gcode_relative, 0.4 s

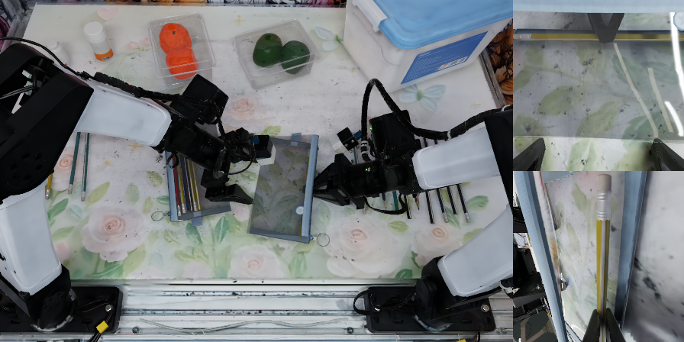R 221 -124 18, 12 79 -60, -11 -59 -80, 6. L 245 -9 14, -11 -69 -72, -99 16 0, 89. Camera -119 -8 704, 48 -2 -88, 0 -100 2

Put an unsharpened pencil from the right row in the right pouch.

T1 G91 G1 X0.3 Y-0.2 Z-0.1 A0.0 B0.1 C0.0 S0.0
T2 G91 G1 X0.0 Y0.0 Z0.0 A0.0 B0.0 C0.0 S90.1
